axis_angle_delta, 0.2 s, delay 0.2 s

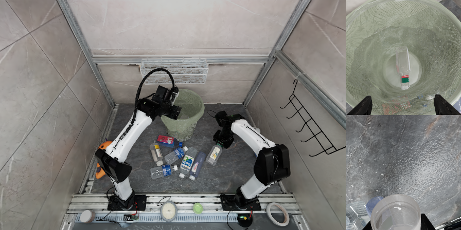R 288 -230 123, -1 -1 -100, -64 -77 1, 44. L 398 58 329, 59 -37 -72, -52 -85 1, 72. Camera -114 57 902, 64 0 -77, 0 -100 0

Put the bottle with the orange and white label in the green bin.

right position: 1.8 2.3 7.0; rotation: 0.15 -0.62 0.77 19.9; gripper: 1.1
left position: -4.2 3.6 -0.3; rotation: -0.32 0.43 0.85 12.9; gripper: 8.4
